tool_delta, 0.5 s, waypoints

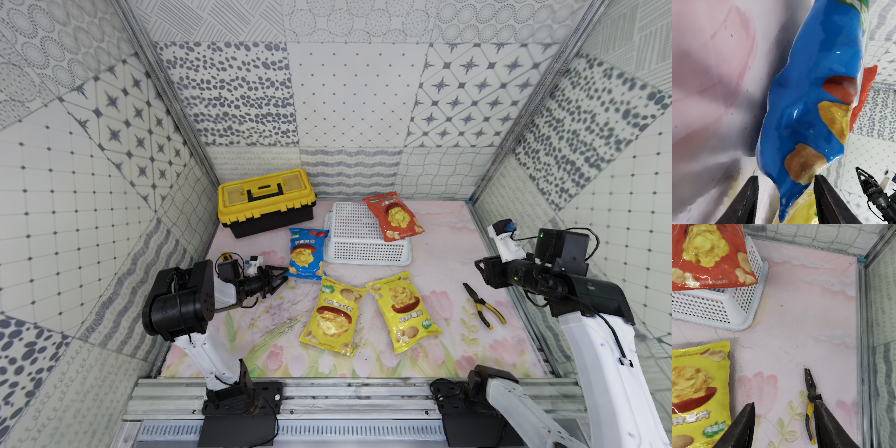R 391 542 310, -5 74 67, 98 -8 17, 42. L -179 762 386, 80 32 50, 23 -95 23, 43. Camera 799, 0 78 63, 100 0 0

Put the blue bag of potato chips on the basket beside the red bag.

R486484486508504507499 L500500500500500500501
